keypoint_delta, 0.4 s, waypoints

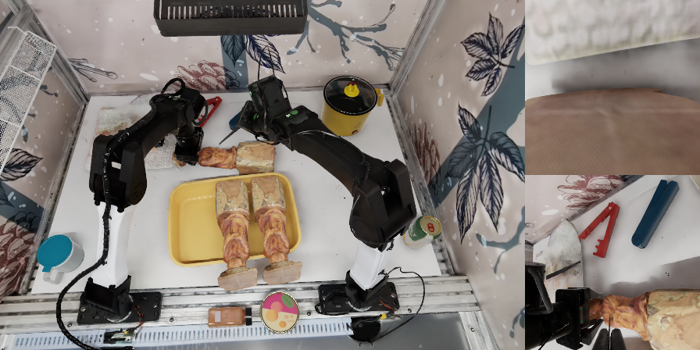R -38 671 563, -43 66 61, 80 59 -8, 1. L -215 852 568, 0 100 8, 9 -8 99, 53. Camera 883, 1 86 50, 100 -1 0

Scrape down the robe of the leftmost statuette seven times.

R442519506504503498497498499 L500500500496503460504497541
